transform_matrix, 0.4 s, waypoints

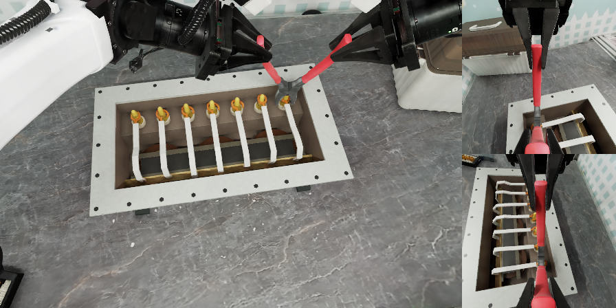R 404 -163 242, 15 79 -59, 99 -8 15, 15. L 415 -52 237, -3 -93 -37, -98 9 -16, 15. Camera 102 23 565, 42 -5 -91, -9 -100 1
right matrix: -0.074 0.985 0.154 0.404 0.607 -0.078 0.791 -0.163 0.791 0.152 -0.592 0.242; gripper: 0.015
left matrix: -0.178 -0.984 -0.025 0.415 -0.362 0.089 -0.928 -0.052 0.915 -0.156 -0.372 0.237; gripper: 0.015

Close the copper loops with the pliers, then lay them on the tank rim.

right matrix: -0.131 0.983 0.126 0.398 0.564 -0.031 0.825 -0.133 0.815 0.179 -0.551 0.258; gripper: 0.000
left matrix: -0.236 -0.969 -0.069 0.399 -0.336 0.148 -0.930 -0.078 0.912 -0.196 -0.361 0.250; gripper: 0.000
